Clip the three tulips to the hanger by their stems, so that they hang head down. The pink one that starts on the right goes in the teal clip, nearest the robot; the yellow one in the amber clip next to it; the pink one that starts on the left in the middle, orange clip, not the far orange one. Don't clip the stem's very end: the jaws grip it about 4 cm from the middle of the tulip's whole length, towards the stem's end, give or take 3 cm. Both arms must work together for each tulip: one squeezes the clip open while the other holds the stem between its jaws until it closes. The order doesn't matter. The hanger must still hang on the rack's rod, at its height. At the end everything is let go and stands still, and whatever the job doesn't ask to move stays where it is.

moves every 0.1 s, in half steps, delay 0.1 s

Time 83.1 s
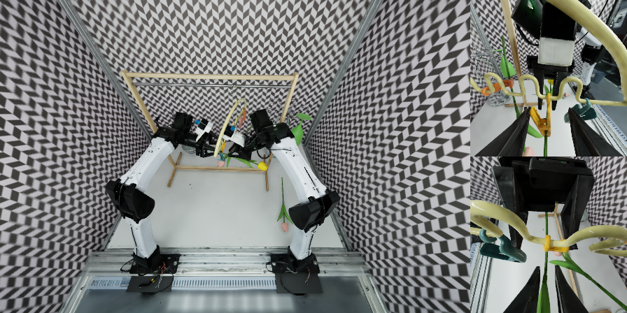C551 R490620346423563513515498599022 L485611346597517483484490402060

hold
R506500500 L497498503
R510496499 L494494502500500497500
R520490498501500502508 L490484504499500493500
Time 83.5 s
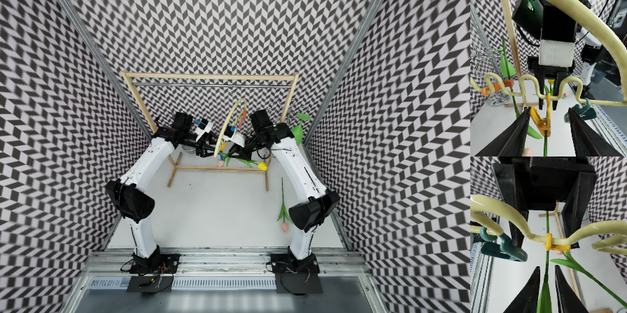C551 R490620346424564512515499599022 L485611346597517482484489402060

R529482496501500502508 L486472505499500490500
R541468486503500503507 L484458503501498489500
R549456473 L487442498504498486500
R554446453507500505500 L491432492507496486500
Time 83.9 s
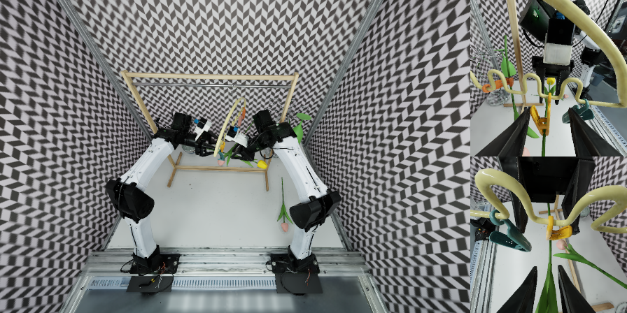C551 R495621346425565512517502599032 L483611348598513483485485402060

R559438437508502506500 L494422490509496486500
R562472443507514505500 L493416492512496487500
R562512459504526505500 L495420494511496488500
R548534482503528503500 L495436494509496489500
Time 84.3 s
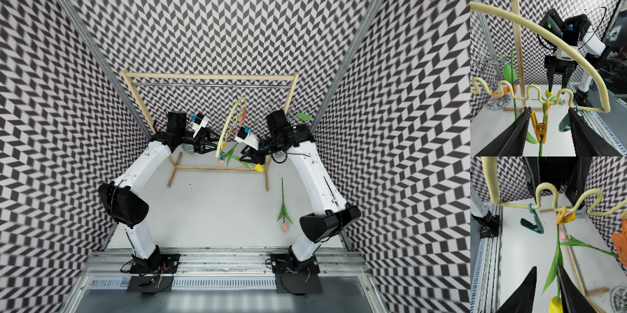C551 R505618335426565516522501597032 L483603347598508484486486402060

R546540507505536503506 L495442494508496491500
R548540522511542504506 L495440494508496491500
R545534521510540502500 L495440494511496491500
R548528522513542502500 L492436491511494491500
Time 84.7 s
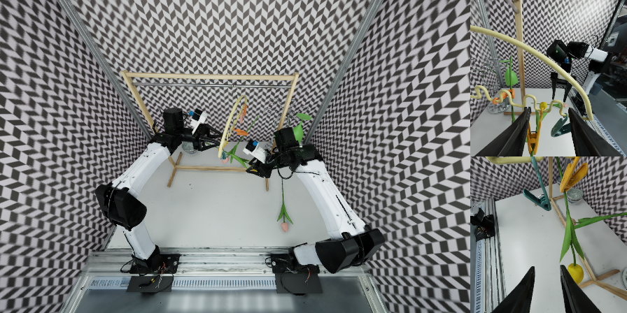C551 R513629332430566526538505592037 L483599348599504485486485402060

R551528525515546502500 L494434490511494491500
R548530522511542501500 L492438491511494491500
R552532520511544501505 L485438492512492492500
R555532526513546502505 L476438494510490494500
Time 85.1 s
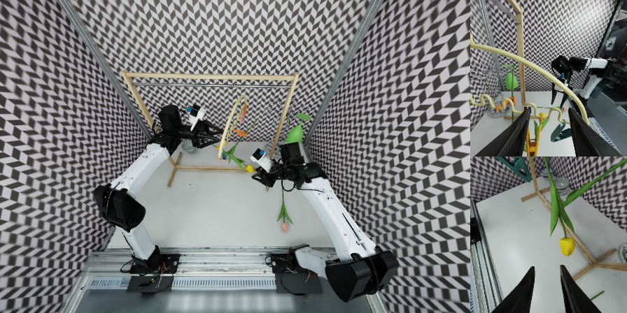C551 R519637331436566539554503584039 L483595348599501486486485402060

R552532520511542501500 L475442495509490495500
R555532521511544501500 L466440495509488495500
R557532522513546499500 L462434493512488495500
R552530520511544501500 L464434492514490495500
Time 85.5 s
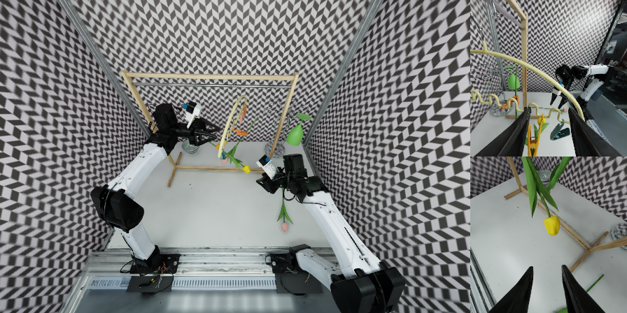C551 R527647330445567550569503572042 L479592349599501489489483402060

R555532521511546501505 L459426483516486497500
R559532522511548501505 L454422474516484497500
R558528521511544501500 L458426470513484497500
R560530520511546501500 L457438450513480497500
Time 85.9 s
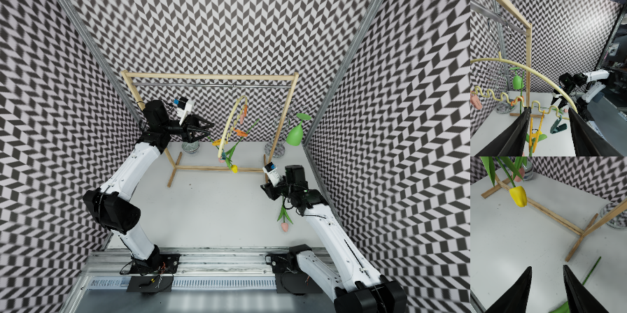C551 R534657329457569558582503557046 L473586348600500494494486401060

R562532520513548499500 L457458436510476499500
R556528518513544499500 L464474441507478499500
R561530518513546499505 L464486444511476501500
R564532521514548501505 L467506447513474502500
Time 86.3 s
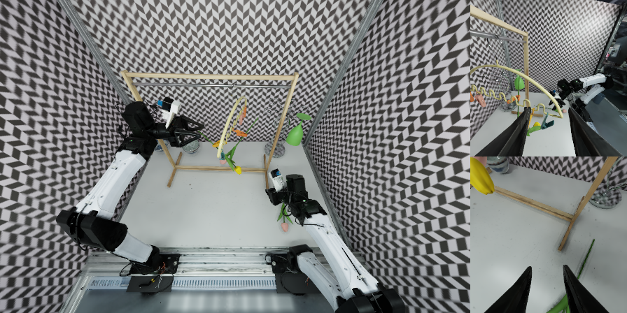C551 R542666328469570565591502541048 L468581337600500500500488401060

R560526520513544499500 L472516458511474504500
R557524519513542499500 L489534481519482507500
R555516521516542500500 L503552500526490512500
R558522518516544500500 L513578515526496514500
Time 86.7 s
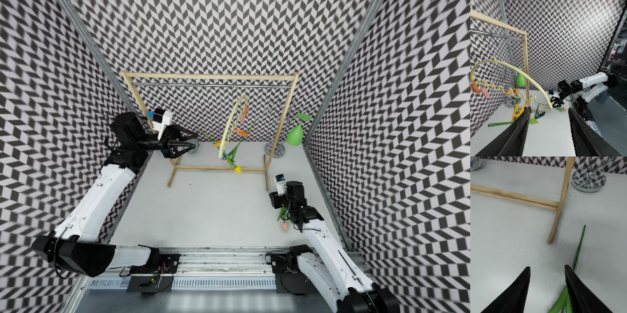C551 R549675327482571568597501525051 L465587330600502506507493400060

R547510517516536500500 L512568516522496513500
R547508520516534500505 L514568517522498513500
R545504521516532500505 L516564518523498514500
R547510517514532498500 L517564517522500513500
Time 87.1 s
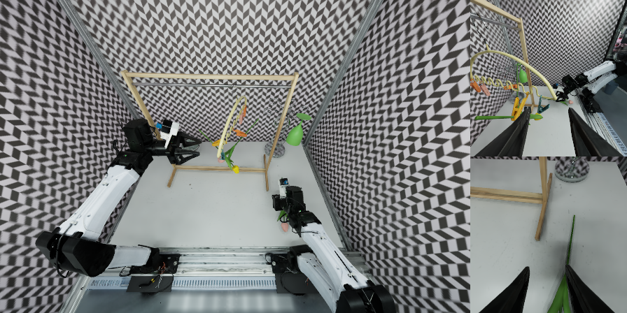C551 R554681326492570571599501511055 L467597331600507506506501400060

R540508515511530498500 L516560515519500513500
R536504517511526498500 L512554514518498511500
R531496518513522499500 L508540512516498510500
R527496516511520498500 L508532512514498509500
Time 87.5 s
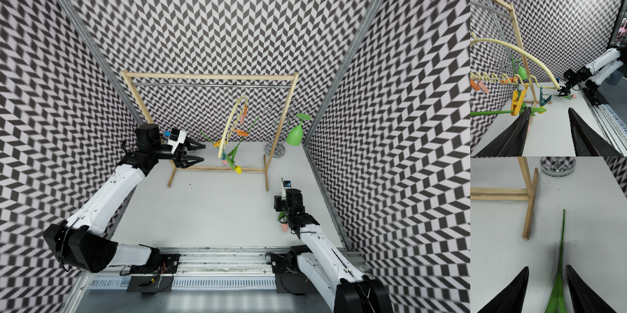C551 R558685326499570571600500501055 L469605332599511505504508400060

R526494514511518498500 L508528512511498506500
R523496514511516498500 L509526511509498508500
R522496513510516499500 L508524509509498508500
R525496513509516498500 L508524509509498508500
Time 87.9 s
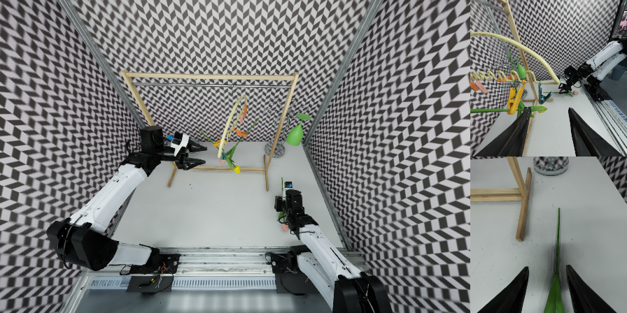C551 R560686326502570572600500497055 L469608332599513504503511401060

R525494513509516498500 L506524510508498506500
R522492513509514498500 L506520510507498505500
R518492511509512498500 L505516509505496503500
R516488512510510499500 L505512509504496505500
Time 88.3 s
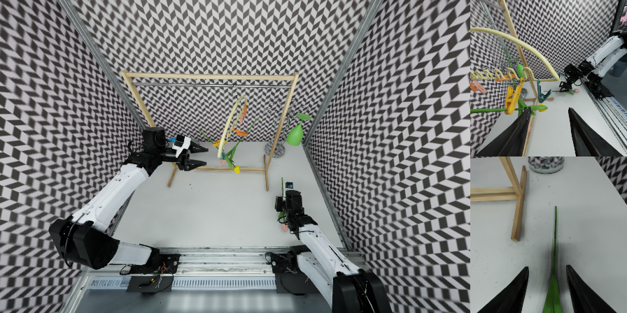C551 R561687326505570572600500494055 L470611332599515504502513401060

R516488512510510499500 L504506510505496503500
R513488512509508498500 L502500509505496503500
R513488512509508498500 L502500509505496503500
R512490511509506498500 L504500507505498503500
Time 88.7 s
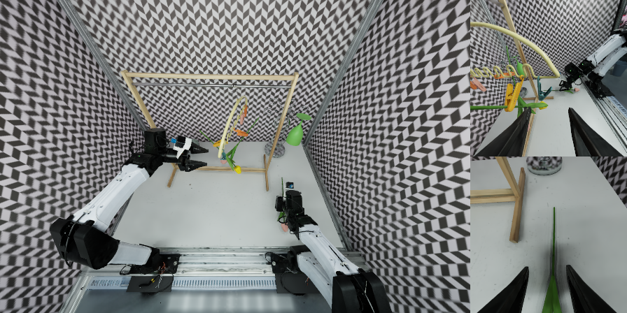C551 R562686327506568573600500491055 L470612333599516505503514401060

R508494506504504499500 L502498506
R505496503 L501496504
L500494500
L499494498
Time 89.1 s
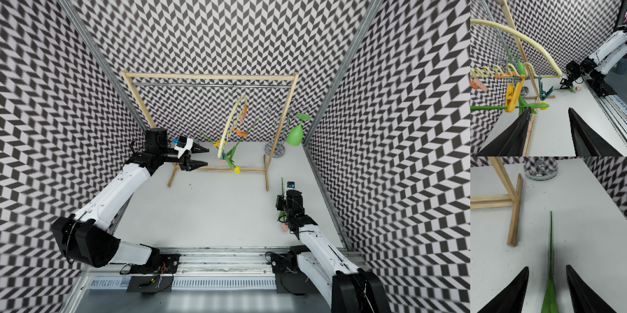C551 R563686327508567574599500490055 L470612334598517506503515401060

L499496498
L499496498
L499496498
hold
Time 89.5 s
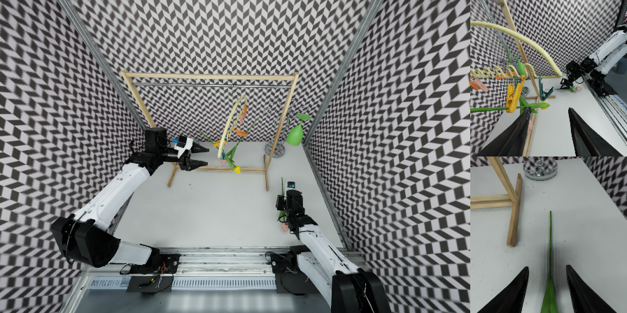C551 R563686327508567574599500490055 L470612334598517506503515401060

hold
hold
hold
hold
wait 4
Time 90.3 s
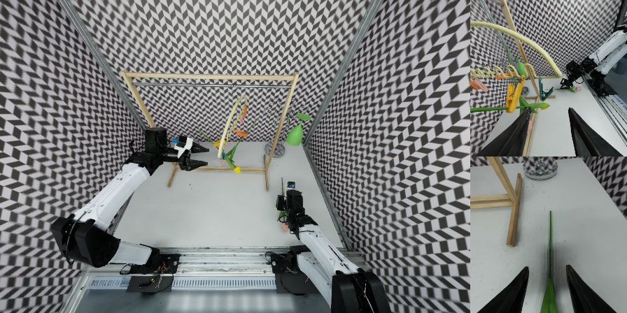C551 R563686327508567574599499490055 L470612334598517505503515401060

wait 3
R498506501
R500510500501502502500
R503524500503504500484
R506534500503506500484
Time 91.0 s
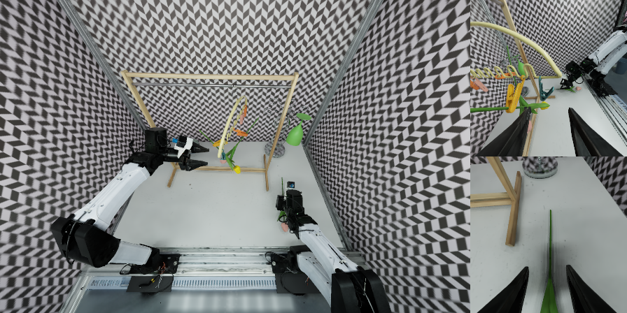C551 R563687327508567573599499490048 L470611334598517505503515401060

R507548496503506500480
R507546496503506500488
R508534501507506499493
R507522505510506499500
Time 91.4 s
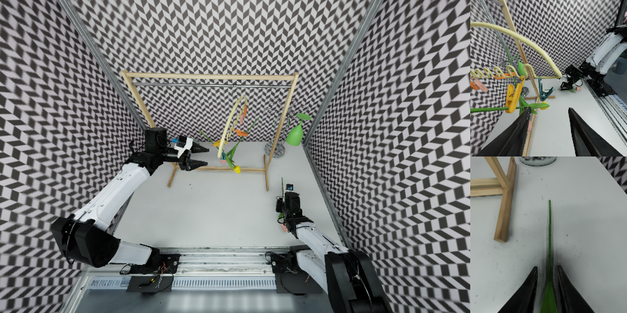C551 R564695327509570571599499489028 L470611334598517505503515401060

R507510505510506499500
R507510502508506501500
R504510499507504499500
R505520493
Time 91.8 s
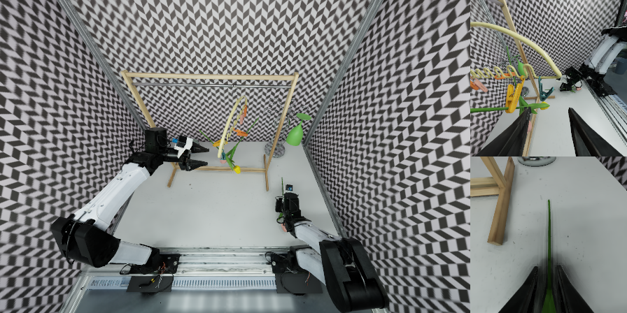C551 R564696328510567573599499488028 L470611334598517505503515401060

R505520490
R505518493
R505522488
R504522483497502500492
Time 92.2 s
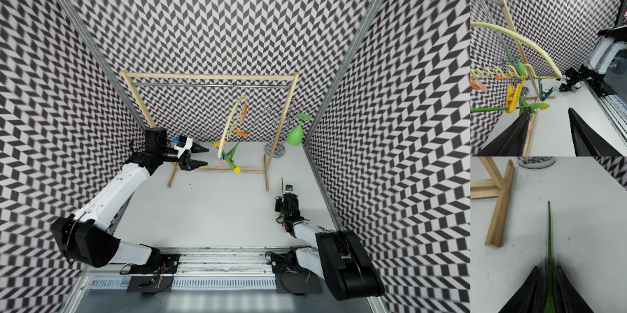C551 R564697330510565575599500487028 L470611334598517505503515401060

R504522480494502500492
R504522478494502500500
R504522478494502500500
R504522478493502498500
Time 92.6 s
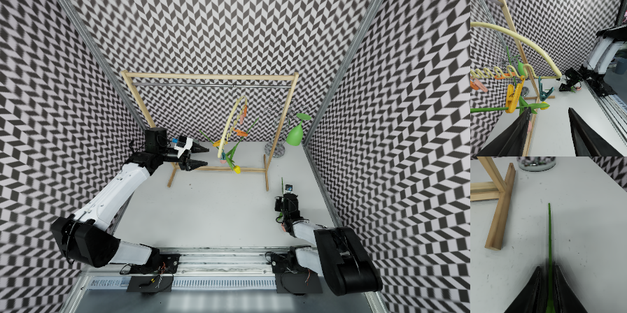C551 R564697330510564576599500487021 L470611334598517505503515401060

R504522478493502498500
R504522478492502499495
R504522478492502499495
R504522480490502498500
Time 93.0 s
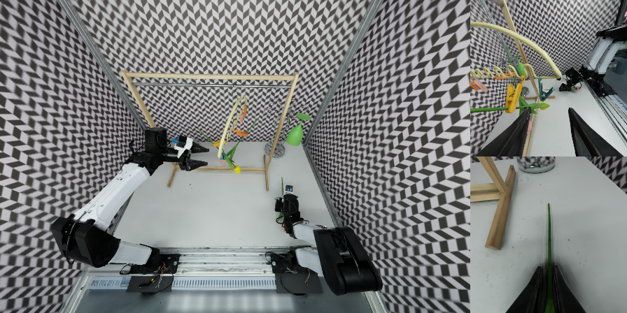C551 R564697330510563577599501487016 L470611334598517505503515401060

R503522482489502499500
R503520482489502499500
R504518483489502499500
R502518485490502498495
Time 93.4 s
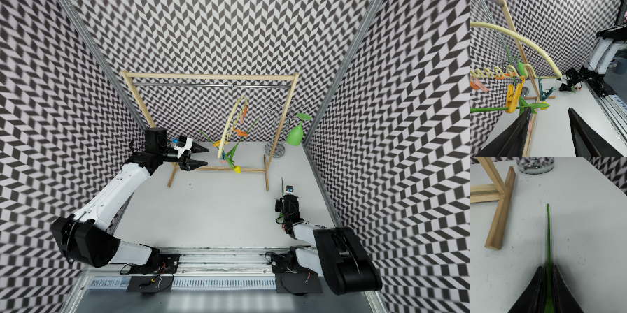C551 R564697329510563577599501486015 L470611334598517505503515401060

R502518485490500498495
R502518485490500498500
R502518485490500498500
R501518486490500498500
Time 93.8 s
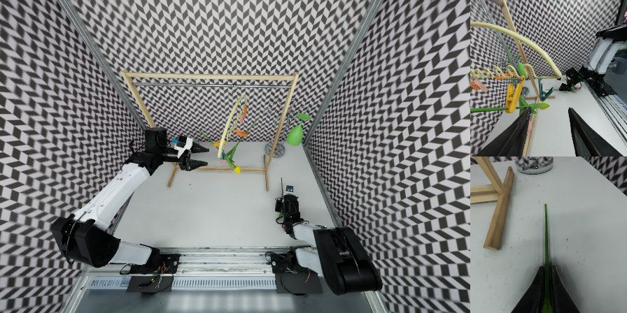C551 R564697329511563577599501485011 L470611334598517505503515401060

R501518486490500498500
R501518486490500498488
R501518486490500498488
R500518484490498498492
R498520483489498499500
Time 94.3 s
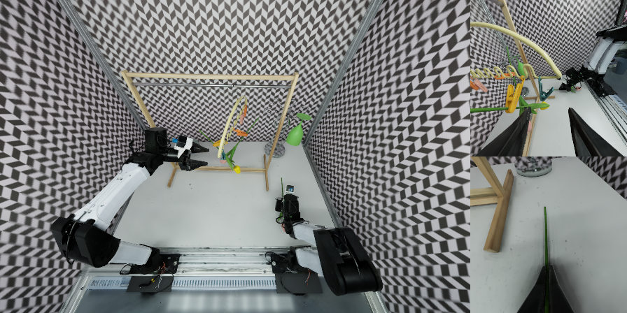C551 R565696330512562578599501485004 L470611334598517505503515401060

R498522483489498499500
R500522482489498499500
R500522482489498499497
R498522483489498499497
R497524481487498501497
R500524482487498501497
R498522483489498499497
R497522481487498501497
R497522481487498501497
R500524482487498501497
R500524482487498501497
R497524481487498501497
R497524481487496501497
R497524481487498501497
R497524481487498501497
R496520477487496501497 L508502501500502500500
R496514474487498501497 L515502502500506500500
R495500464487498501497 L535504507502514499500
R493484458490498501497 L552510511500522500500
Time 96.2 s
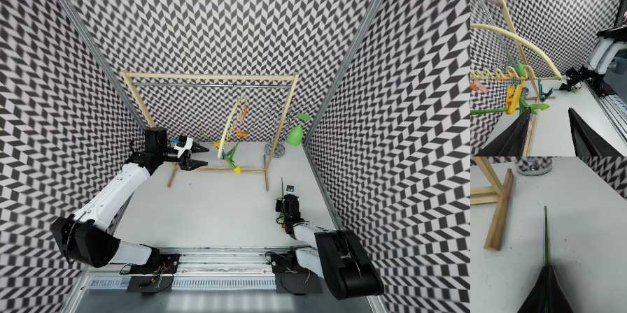C551 R565696328512563576599500485003 L472609333599516504501517402060

R488454465493492501497 L560524514496520501500
R479430479497488500497 L557534511491514502500
R476426494501486502497 L544534504491508502500
R455410510511470501497 L541526507
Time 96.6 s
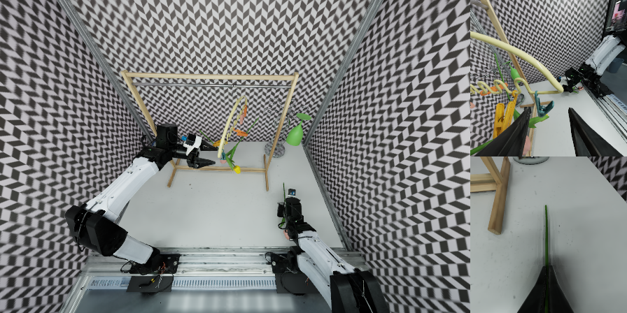C551 R565693319512570570599497486004 L480610333599515494491518402060

R442396522520456501497 L543526513
R426382528528442502497 L540530518494496502500
R417370536534436502497 L534536521493496504500
R413364537537434502497 L521538524493498504500
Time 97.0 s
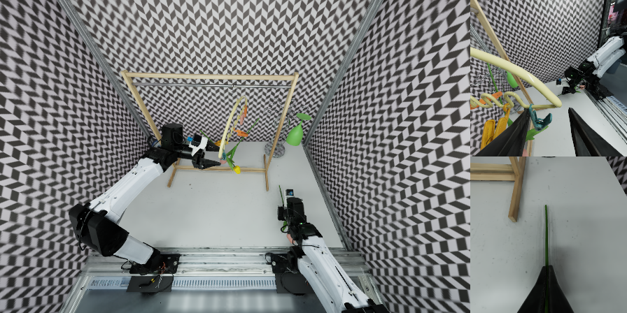C551 R558686315498573568600496507004 L485609332599514492489520403060

R429380541538448504497 L513540524491498505500
R429376541539448505497 L511538522493502504500
R424370537542444506497 L509530519495506504494
R433374542543452507497 L509526516497506503494
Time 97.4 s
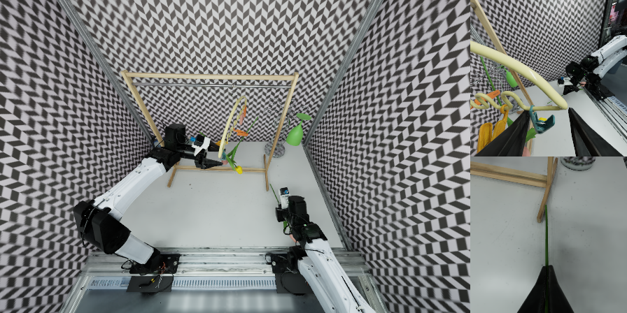C551 R552681314486574566597496525004 L486611333598515491488519402058

R428364542546448507497 L506524513497510503500
R424362537546444507497 L505526509497512503493
R434366540545454509497 L504524510497510503493
R428360539548448509497 L504528507497510503500
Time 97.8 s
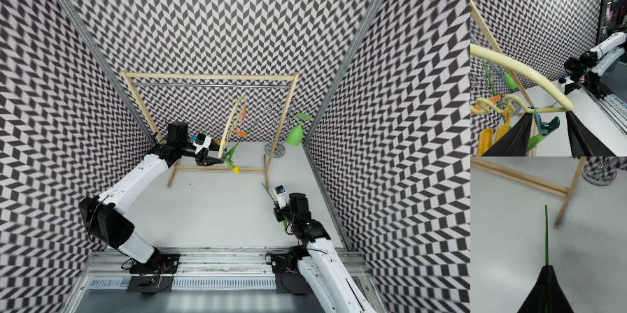C551 R546674315472571564590496543004 L487610334598515487484522404048

R422364536545444509497 L502530506494508502493
R432374535545452509497 L504528507494506502493
R425366536546448510497 L502528509491502502500
R421362534546444510497 L502526511491502502489
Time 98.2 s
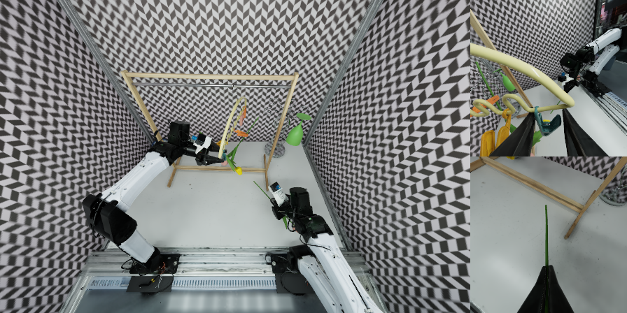C551 R539668314461570559581496559004 L487611334598515484481522404042

R429368538546452510497 L502522511493500504489
R424366537546448510497 L501518510494500502494
R418366537546444510497 L505508503496496501500
R428370536546452513497 L506506498
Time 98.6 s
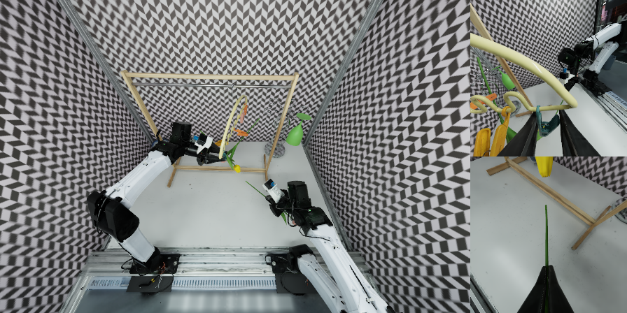C551 R532662316450570550567496574004 L487613335598516484481521404032

R424364540549448513497 L510506496496494501500
R418368543546446513497 L514504495496488501500
R426376543544454514497 L513502494497488503500
R423374549546452516497 L518500490495484504500
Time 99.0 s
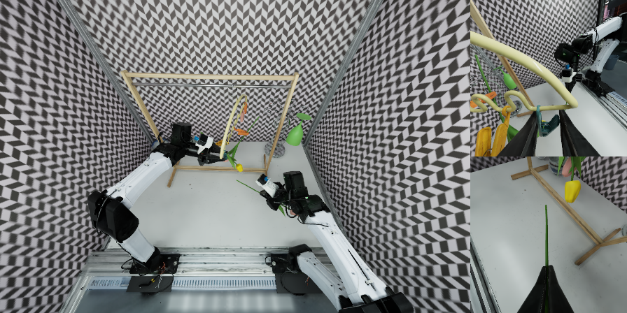C551 R523654319440569540551494586004 L489614336598515488484522404032

R437386537544460517497 L516500491494486502500
R424380553544456517497 L515502492494484502500
R416380562544454517497 L513500494494486502500
R428388555544462517497 L510502494494488502500
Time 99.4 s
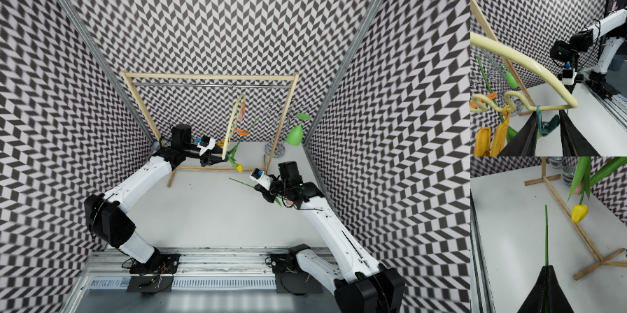C551 R517650324435568533539493592004 L490614336599515492489522403032

R428390555543462518497 L510502494494490502500
R444398539541470520497 L508500493494490502500
R437394550541468520497 L505500493493492504493
R437398550540468518497 L503500495493494504493
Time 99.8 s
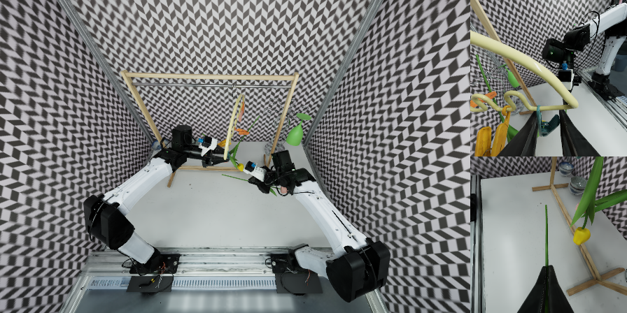C551 R512646328431567527529491595004 L492614336599515495491521403030

R436398551540468518497 L502500493491496502495
R440402547538470520497 L502500493491496502500
R448406538537472521497 L502500493491496502500
R453410531537476521497 L502502493493498501500
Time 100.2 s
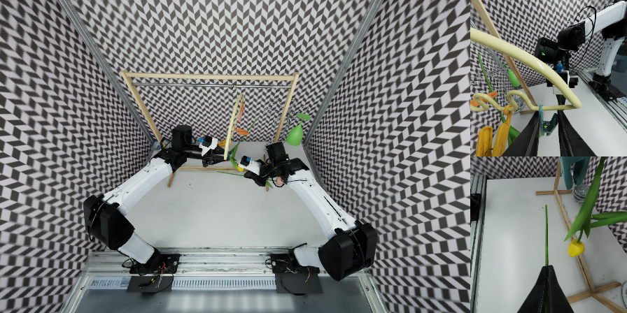C551 R507643334429567522520490597004 L492614336599515495492520402027

R456412528537478521497 L500502494493498501493
R456412528536480519497 L502502496491498502493
R455410531536480519497 L502504496491498502495
R455412534535480522497 L502506496494500502500
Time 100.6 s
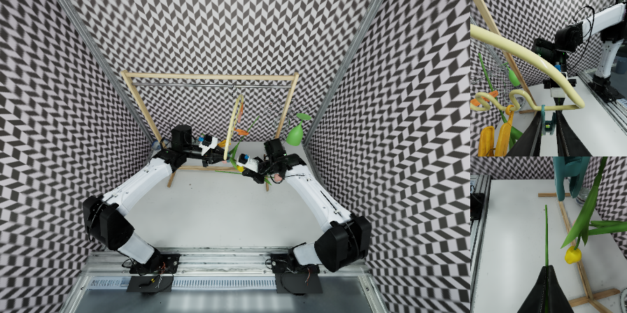C551 R505642335428567519516489598004 L492613336599515496493518402021

R460416527534482521497 L502506499494500502500
R464420523534484521497 L498508501491500502492
R465420520534486521497 L500508503491500502492
R465418520535486522497 L500510503491500502490
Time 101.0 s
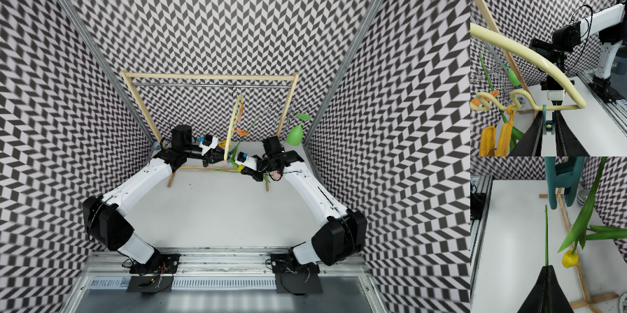C551 R504642336428567518514489598004 L492613336599515496493517402016

R466418522535486522497 L500510506493500501492
R467418523535486522497 L500510506494502502495
R472424522533488519497 L501510504
R477442520527492516497 L501510504
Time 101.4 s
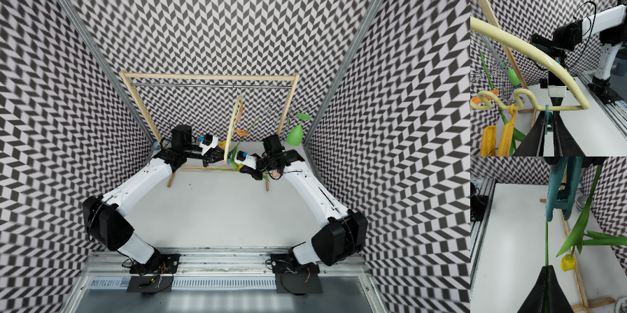C551 R501636337424562519511484598004 L492613336599516496494516401013

R485462516521496511497 L500512506
R492474512515498508497 L500512506
R498482510511500504497 L501512504
R500488506507502502497 L501512504
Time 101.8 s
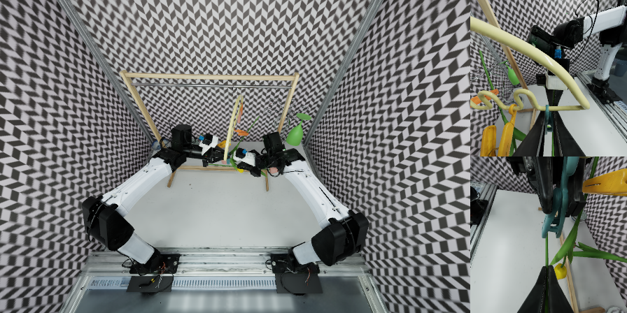C551 R499632339421557521509477597004 L492613337599516496494515401013

R503492503 L500512503
R503496500 L498510501
R503502500 L500508500
R503506500 L502506499
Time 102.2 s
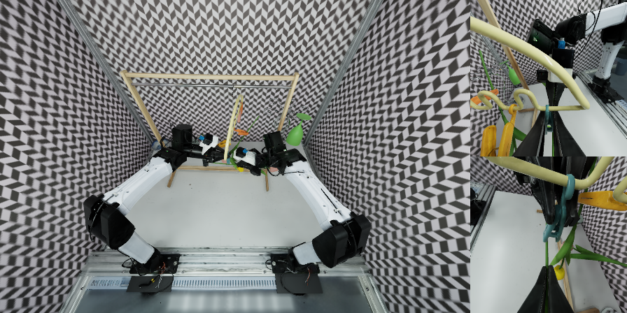C551 R499630339420556523509474596004 L492613337599516496494516402013

R503508500 L503506497
R503508500 L502506496
R503508500 L502506496
R503508500 L500506497
R503508500 L500506497
R503508500 L502506499
R503508500 L502506499
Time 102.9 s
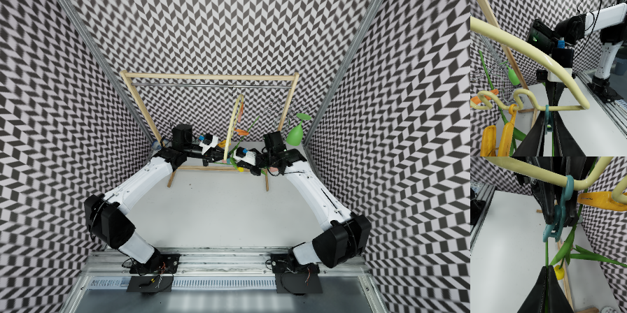C551 R499631339420556523510474596004 L492613337599516495493516402013

R502506499 L502506499
R502506499 L502506499
R500504500 L502506499
L502504499
